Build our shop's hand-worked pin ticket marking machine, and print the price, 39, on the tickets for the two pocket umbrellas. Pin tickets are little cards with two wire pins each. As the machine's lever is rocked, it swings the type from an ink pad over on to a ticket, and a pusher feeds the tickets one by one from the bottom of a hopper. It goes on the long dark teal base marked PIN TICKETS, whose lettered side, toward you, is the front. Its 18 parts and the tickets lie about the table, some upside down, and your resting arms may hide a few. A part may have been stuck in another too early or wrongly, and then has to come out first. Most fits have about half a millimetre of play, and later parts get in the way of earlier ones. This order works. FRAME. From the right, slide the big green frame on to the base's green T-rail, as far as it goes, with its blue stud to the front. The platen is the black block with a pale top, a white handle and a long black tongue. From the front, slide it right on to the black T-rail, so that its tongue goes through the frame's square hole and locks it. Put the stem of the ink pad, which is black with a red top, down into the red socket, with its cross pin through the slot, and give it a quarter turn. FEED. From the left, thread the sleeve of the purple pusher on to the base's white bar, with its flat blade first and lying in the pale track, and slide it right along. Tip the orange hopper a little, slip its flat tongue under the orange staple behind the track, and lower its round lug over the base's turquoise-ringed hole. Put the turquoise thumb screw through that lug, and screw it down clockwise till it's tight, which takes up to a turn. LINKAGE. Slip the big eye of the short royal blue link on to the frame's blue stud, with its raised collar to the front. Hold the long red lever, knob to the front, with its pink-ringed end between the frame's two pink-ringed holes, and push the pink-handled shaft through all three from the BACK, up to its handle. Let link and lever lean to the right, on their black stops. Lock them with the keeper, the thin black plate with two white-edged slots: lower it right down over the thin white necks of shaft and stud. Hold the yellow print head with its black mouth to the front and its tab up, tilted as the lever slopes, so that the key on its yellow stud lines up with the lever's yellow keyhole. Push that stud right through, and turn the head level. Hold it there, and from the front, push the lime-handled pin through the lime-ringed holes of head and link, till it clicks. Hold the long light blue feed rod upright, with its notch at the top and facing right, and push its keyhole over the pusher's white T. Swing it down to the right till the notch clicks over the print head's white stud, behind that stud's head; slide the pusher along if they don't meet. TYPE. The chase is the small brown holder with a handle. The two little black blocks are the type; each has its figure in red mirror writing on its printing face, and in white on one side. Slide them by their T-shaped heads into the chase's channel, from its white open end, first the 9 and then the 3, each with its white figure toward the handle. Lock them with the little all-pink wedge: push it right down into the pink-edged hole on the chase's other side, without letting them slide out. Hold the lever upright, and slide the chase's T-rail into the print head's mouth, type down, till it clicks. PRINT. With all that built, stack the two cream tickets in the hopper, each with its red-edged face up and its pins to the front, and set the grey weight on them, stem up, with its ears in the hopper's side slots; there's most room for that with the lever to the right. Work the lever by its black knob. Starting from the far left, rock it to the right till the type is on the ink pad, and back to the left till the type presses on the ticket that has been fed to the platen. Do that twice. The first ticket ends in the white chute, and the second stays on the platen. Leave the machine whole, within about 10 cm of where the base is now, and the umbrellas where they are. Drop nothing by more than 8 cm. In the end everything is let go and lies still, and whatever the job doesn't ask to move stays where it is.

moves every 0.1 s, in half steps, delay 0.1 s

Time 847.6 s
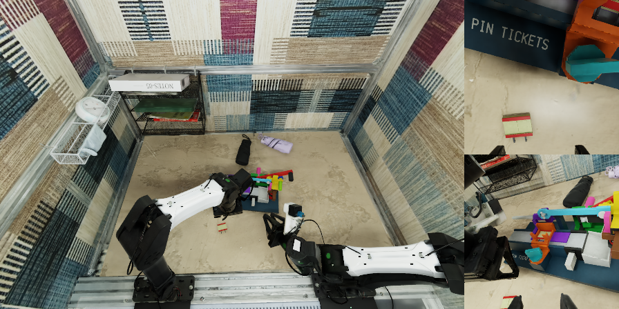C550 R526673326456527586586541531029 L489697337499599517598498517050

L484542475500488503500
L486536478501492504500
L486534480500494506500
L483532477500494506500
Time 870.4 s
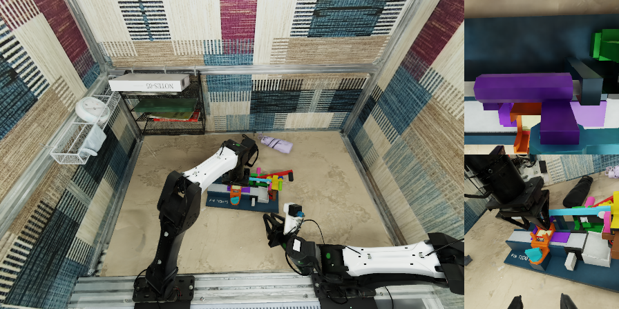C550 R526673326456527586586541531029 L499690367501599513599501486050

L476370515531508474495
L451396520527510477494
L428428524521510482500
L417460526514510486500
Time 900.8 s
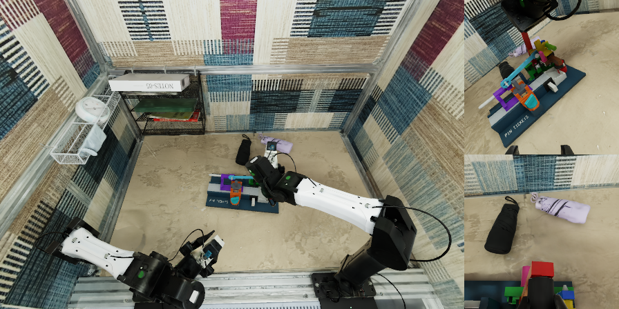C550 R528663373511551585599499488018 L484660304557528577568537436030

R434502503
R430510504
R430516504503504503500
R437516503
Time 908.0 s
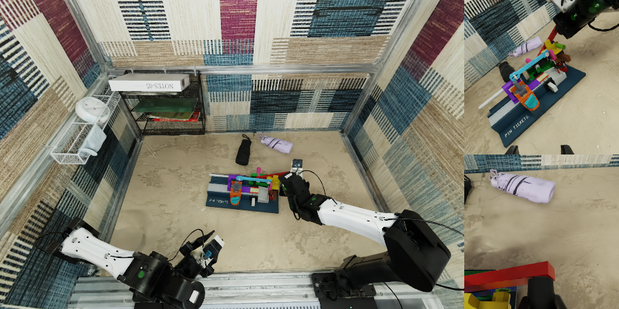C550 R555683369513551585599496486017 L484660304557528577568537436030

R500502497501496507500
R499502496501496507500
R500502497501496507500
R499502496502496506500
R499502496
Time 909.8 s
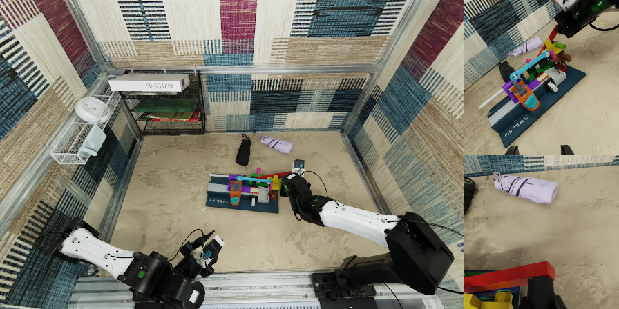C550 R555682369511552585599500487017 L484660304557528577568537436030

R443426501
R432424503499500498500
R426438505
R424450506499504496500
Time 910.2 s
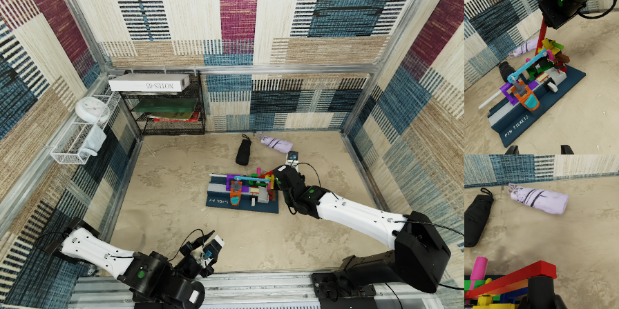C550 R545670370510551585599500489017 L484660304557528577568537436030

R418460509
R416468509
R437480506
R437490506
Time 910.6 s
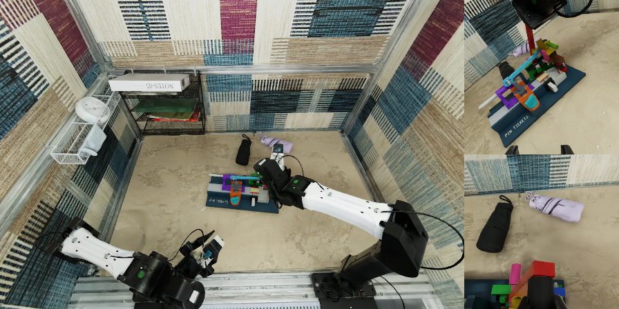C550 R531663372510551585599500489017 L484660304557528577568537436030

R433494507500504500500
R437496506
R431504508
R427508509
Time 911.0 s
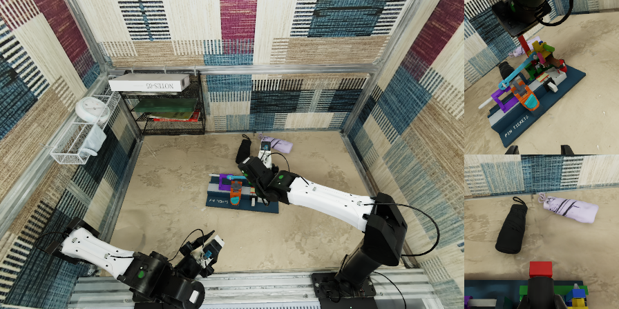C550 R522663373509551585599500489017 L484660304557528577568537436030

R436510507
R431518508
R434524509
R444522508
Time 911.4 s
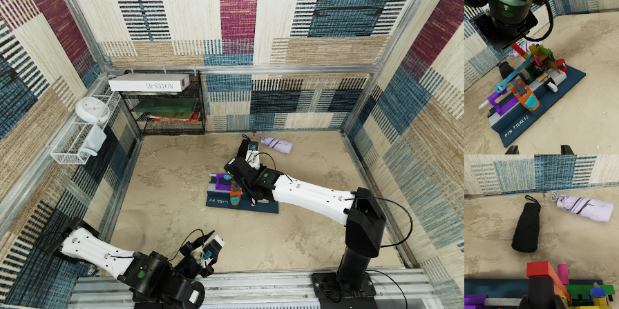C550 R511665374509552585599501489017 L484660304557528577568537436030

R440532509504504499500
R441536508504504499500
R450532509504504499500
R448540510503506497500
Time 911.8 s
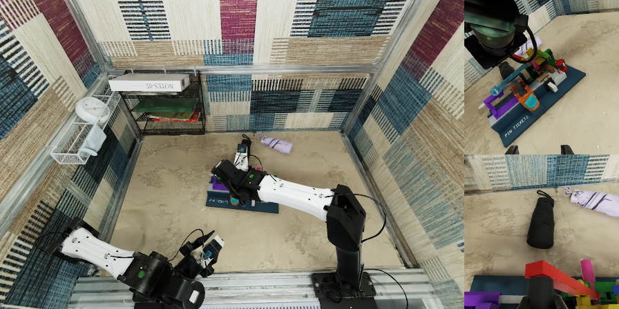C550 R502670375508552585600501491017 L484660304557528577568537436030

R455540509504506499500
R464536510504506499500
R470534507506506498500
R475528508506506498500
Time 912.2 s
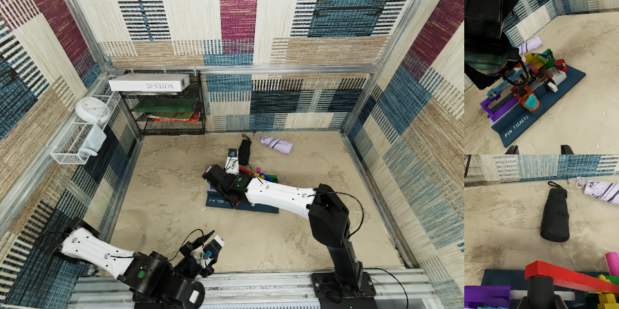C550 R496676375507553584600501491017 L484660304557528577568537436030

R484520509506506498500
R485518507506506498500
R488516508506508498500
R488514508506508498500
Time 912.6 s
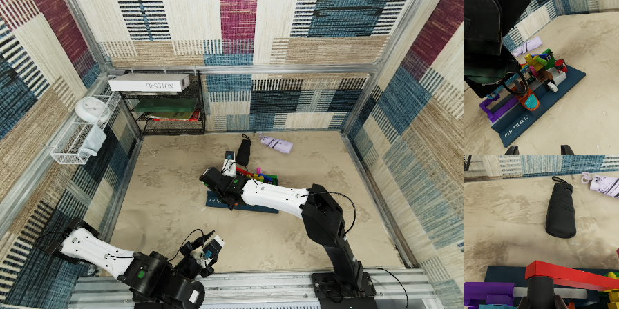C550 R493679376507553584600501491017 L484660304557528577568537436030

R488516508506506498500
R490514506507506496500
R490514506507506496500
R490518506507506496500
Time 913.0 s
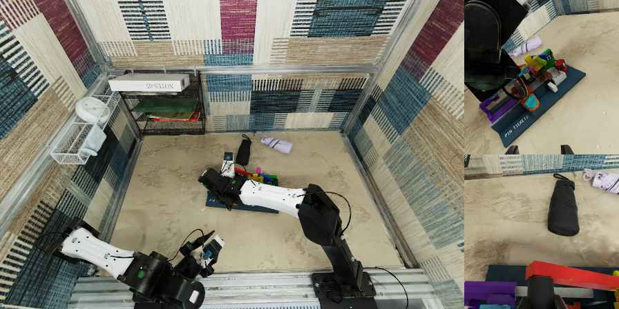C550 R492681376507554584600501491017 L484660304557528577568537436030

R490520506507506496500
R491516508507506496500
R492512506506506498500
R494510505506506498500
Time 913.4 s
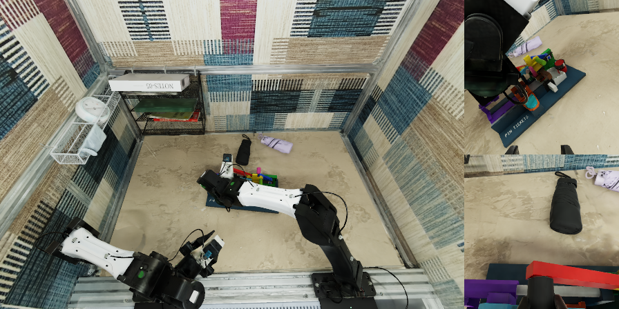C550 R491683376507553584600501491017 L484660304557528577568537436030

R495508507506506498500
R495508507506506498500
R495508507506506498500
R495506504505504496500
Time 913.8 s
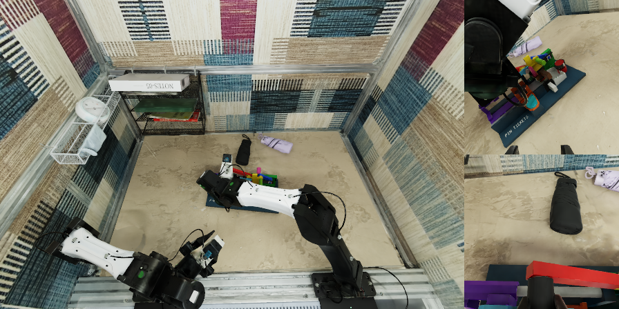C550 R491684376509552585599501489017 L484660304557528577568537436030

R498504501
R498504501
R497504500
R497504500
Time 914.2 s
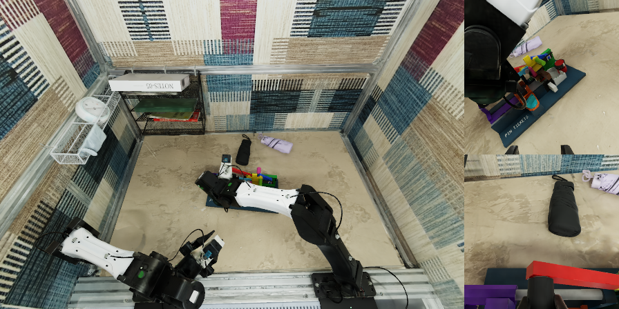C550 R491684377510551586599500488017 L484660304557528577568537436030

hold
R499504498
R499504498
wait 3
R497506500
R496510498
R496510498
R496510498
R496508498
R496510498
R496508498
R497508500
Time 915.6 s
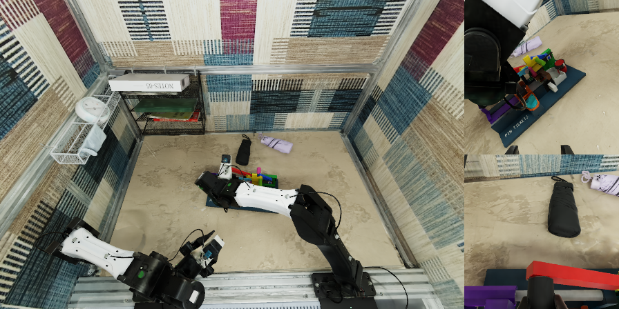C550 R491684377511550586599499488017 L484660304557528577568537436030

R497508500
R496508498
R496508498
R497508500
R497506500
R499506498
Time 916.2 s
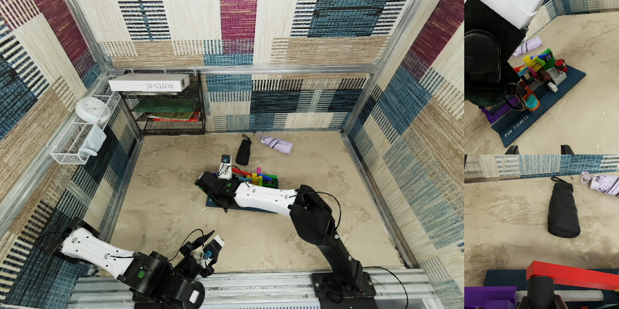C550 R491684377511550586599499487017 L484660304557528577568537436030

R499506498
R499506498
R499506498
R499506498
R499506498
R499506498
R499506498
R499506498
R509490498
R519476497496498498500
R534452497
R549430496
R567410493
R582394488
R599386490505504496500
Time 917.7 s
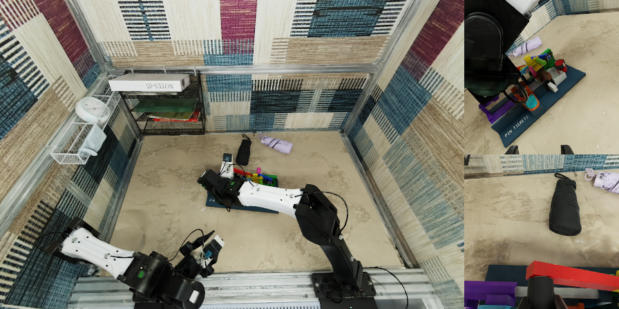C550 R493680376506554584600501492018 L484660304557528577568537436030

R614388490507508496500
R619404491508508494500
R614420493506510492500
R605436495505510490500
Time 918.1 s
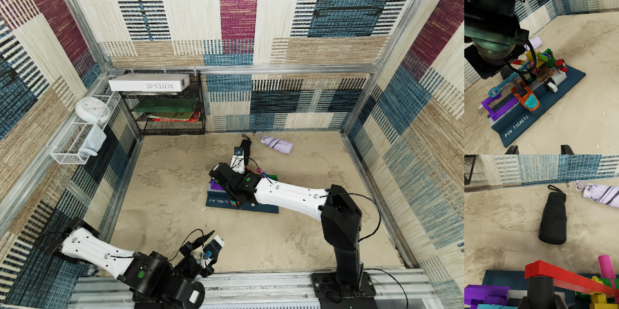C550 R503670374503552585600505493018 L484660304557528577568537436030

R588454496502510487500
R583462496502510487500
R581466497501512486500
R584466494501512486500
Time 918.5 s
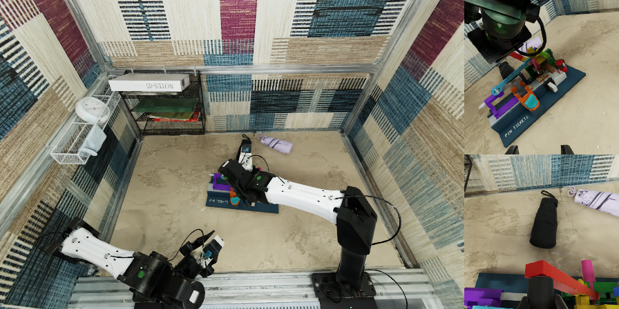C550 R507667374502552585600506494018 L484660304557528577568537436030

R586468496501512486500
R584470494503512485500
R581474494501512486500
R580478495501512486500
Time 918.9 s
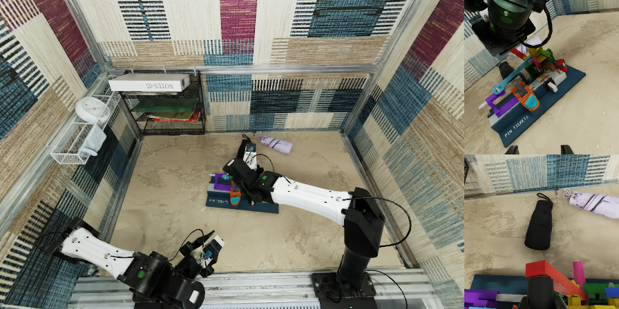C550 R511665373502552586600506494018 L484660304557528577568537436030

R577480495501512486500
R571482495500512484500
R566484497500512484500
R563486497500512484500
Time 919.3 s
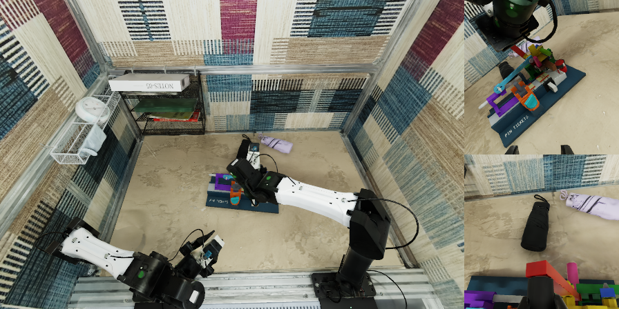C550 R512664373502551586600507493018 L484660304557528577568537436030

R563484497500512484500
R563486497500512484500
R556486498500512484500
R541492496500508487500
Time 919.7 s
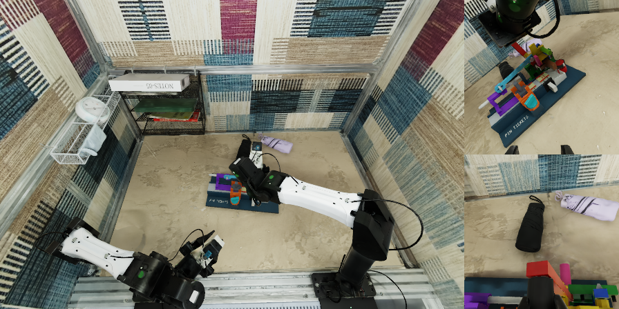C550 R518663373506552585599503491018 L484660304557528577568537436030

R521496498501504492500
R506498498
hold
R493498501
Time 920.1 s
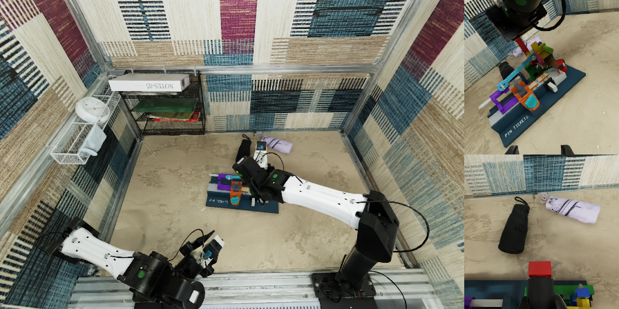C550 R521663373511551585599498488018 L484660304557528577568537436030

R493498501
R493498501
R493498501
R493498501
R493498501
R493498501
R493498501
R511496501
R528494500502496506500
R557500496504496505500
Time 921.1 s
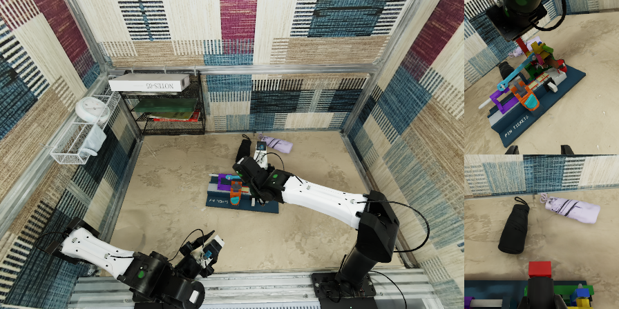C550 R522663372510551586599499489018 L484660304557528577568537436030

R580504495
R583516496
R574522498
R564530498502494506500
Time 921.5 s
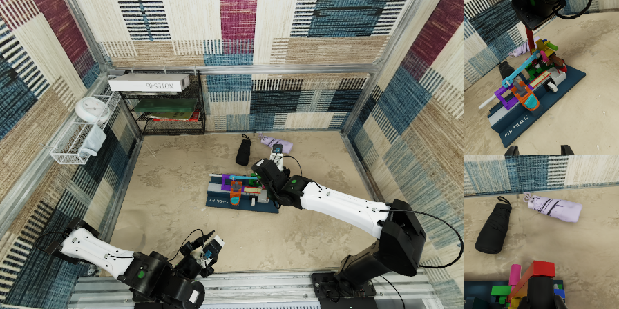C550 R538666371513551585599497487018 L484660304557528577568537436030

R554534499504494507500
R523516502506492510500
R511512504508490512500
R505502506510492515500
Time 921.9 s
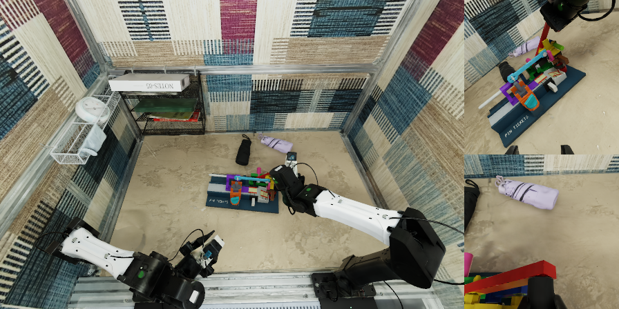C550 R550675369517553583599492485017 L484660304557528577568537436030

R502498506511492517500
R497496505510492515500
R495492507512492514500
R492484506512494511500
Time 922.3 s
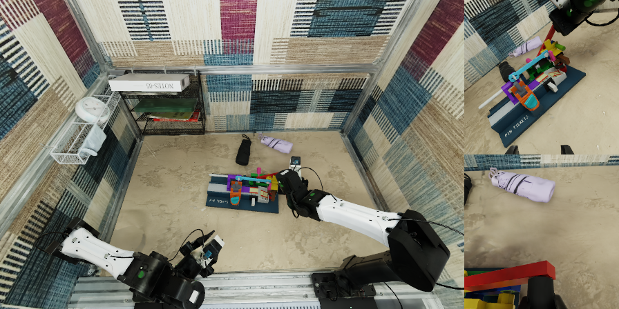C550 R554681369515554583599495486018 L484660304557528577568537436030

R492484506511494509500
R492484506511494509500
R495488507511494509500
R494490505508494509500
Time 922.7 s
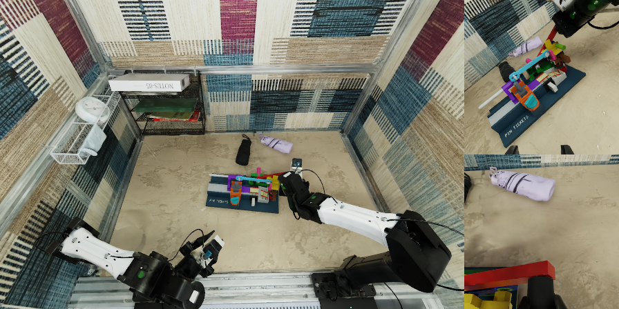C550 R555683369514553584599496486018 L484660304557528577568537436030

R494490505508494509500
R495494504505496506500
R498498501504496505500
R498500501
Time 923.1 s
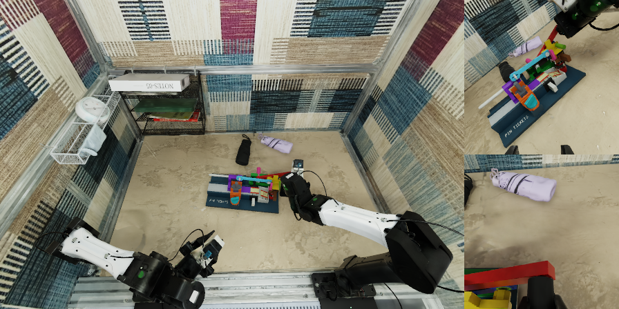C550 R555683369512552585599498487018 L484660304557528577568537436030

hold
hold
hold
hold
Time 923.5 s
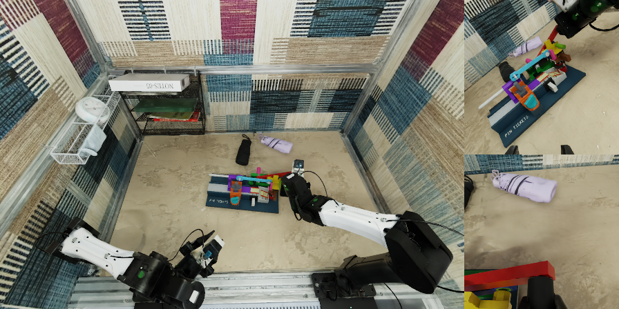C550 R556683369511551585599499487018 L484660304557528577568537436030

R497498497
R497498497
R497500497
hold
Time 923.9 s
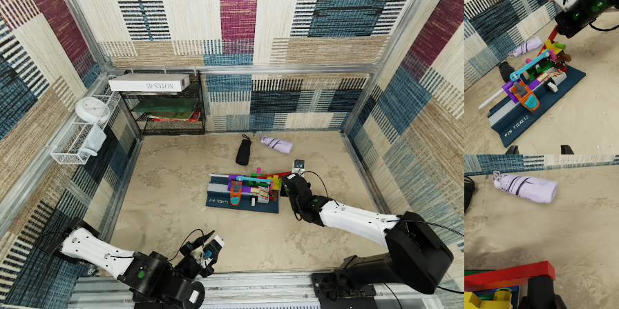C550 R555683369511551586599500488018 L484660304557528577568537436030

hold
R500504497
R502508499
R502508499
R502508499
R498496494496502495500
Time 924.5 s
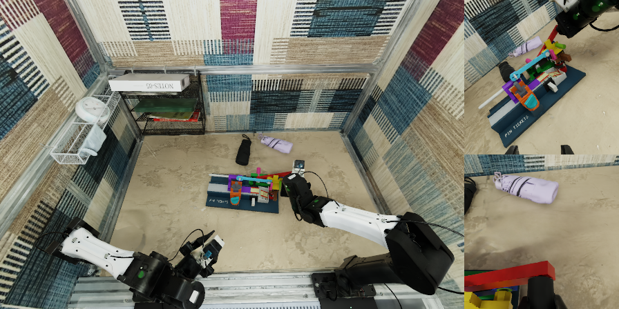C550 R555683369510550586599501488018 L484660304557528577568537436030

R492484491492502494500
R474458494493504495500
R456434498496504495500
R437420503
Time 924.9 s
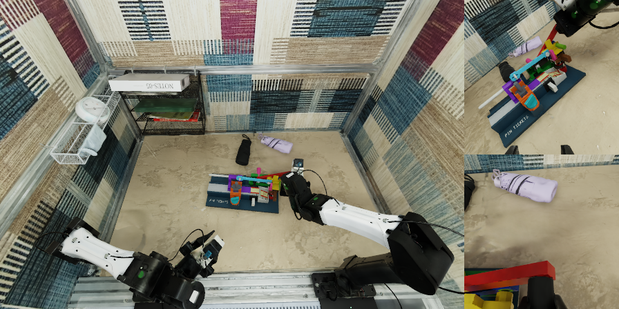C550 R553679369512552584599498487017 L484660304557528577568537436030

R427422507501502502500
R423440508
R421450509
R438464508
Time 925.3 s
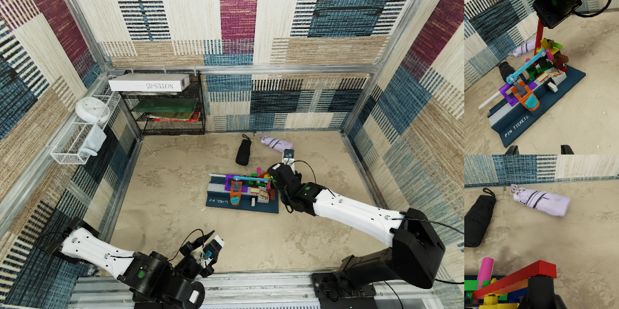C550 R542668370512552585599497488017 L484660304557528577568537436030

R434472509
R428478508501504504500
R434480509502504506500
R424486509504502507500
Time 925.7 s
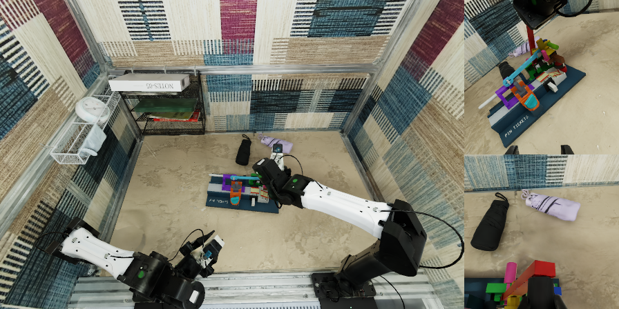C550 R531664371511552585599497489017 L484660304557528577568537436030

R422494511502504506500
R430496510501504504500
R424504512501504504500
R425510511503506503500
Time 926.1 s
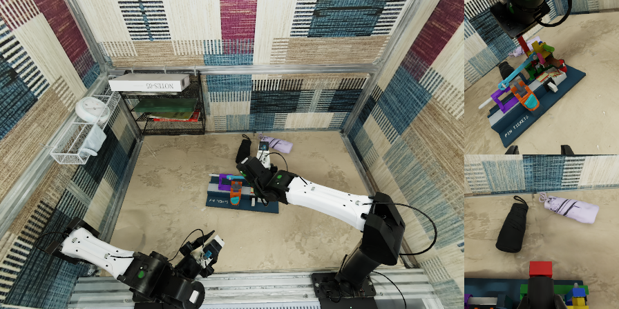C550 R521663373509552585599498490017 L484660304557528577568537436030

R438510510503506503500
R432520510503506503500
R434524511503508503500
R444522511504508502500
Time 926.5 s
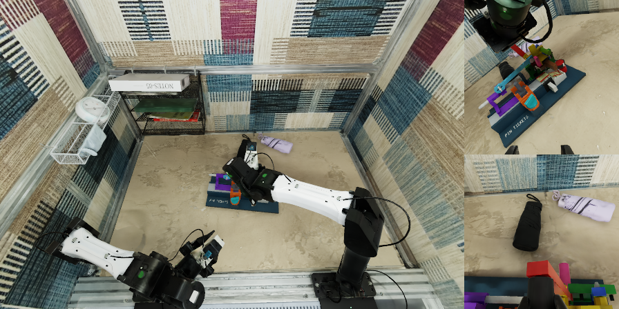C550 R510665374508552585600499491017 L484660304557528577568537436030

R441532511504506502500
R442536512505508503500
R452532512505508503500
R452540512506508500500
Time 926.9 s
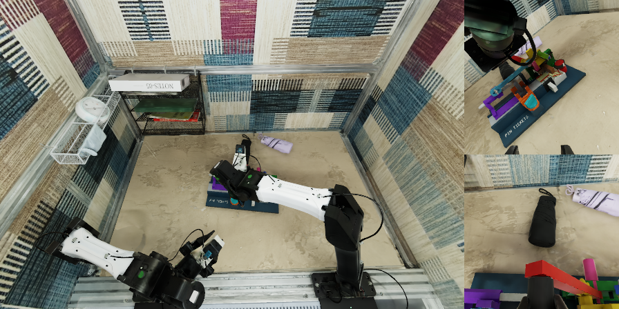C550 R500671375507553584600500492017 L484660304557528577568537436030

R459538511506508500500
R466534513506508500500
R472532510506508500500
R478526511507510502500
